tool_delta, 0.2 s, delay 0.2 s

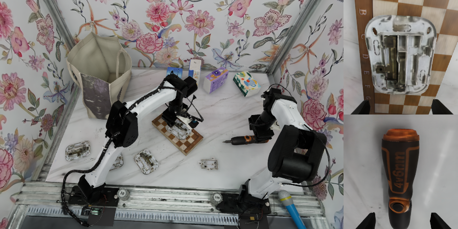R 375 777 410, 0 100 2, 11 2 -99, 62. L 18 774 482, -1 100 0, -62 -1 -78, 68. Camera 859, 0 83 55, 100 0 0

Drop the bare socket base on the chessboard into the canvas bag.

R500500500500500500501 L503498525502500501501
